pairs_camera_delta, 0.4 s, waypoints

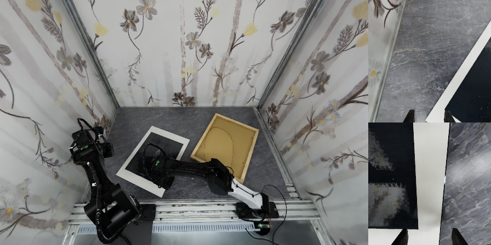R -107 337 822, -1 63 78, 92 32 -25, 40. L -397 142 780, -13 10 99, 98 -14 14, 28. Camera 880, 1 -64 -77

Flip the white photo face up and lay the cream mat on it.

R: position x=+35 y=-35 z=-19 rotation rx=+2.6 ry=-2.1 rz=-4.1 grip=+1 | L: position x=+0 y=+0 z=+0 rotation rx=+0.0 ry=+0.0 rz=+0.1 grip=+1
